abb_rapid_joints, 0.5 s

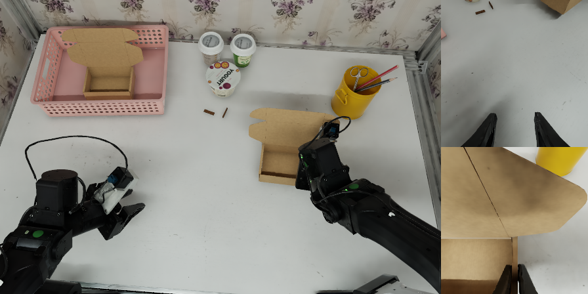R joints 24 77 34 -13 22 28, 307 -226 71, 64 -11 -76, -17 -99 1, 5. L joints -8 52 19 -17 32 31, 220 186 83, 48 -59 -65, -77 -64 1, 40. Camera -24 -2 842, 44 0 -90, -1 -100 0
T_ROB_R: MoveAbsJ [24.0,77.2,34.2,-12.9,22.1,27.8], vmax, fine, tool0;
T_ROB_R: g_MoveTo 5.0;
T_ROB_L: MoveAbsJ [-7.8,51.7,19.0,-16.9,32.0,30.7], vmax, fine, tool0;
T_ROB_L: g_MoveTo 39.7;

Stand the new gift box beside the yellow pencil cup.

T_ROB_R: MoveAbsJ [7.0,79.1,34.2,-7.2,12.6,15.4], vmax, fine, tool0;
T_ROB_R: g_MoveTo 0.0;
T_ROB_L: g_MoveTo 40.0;
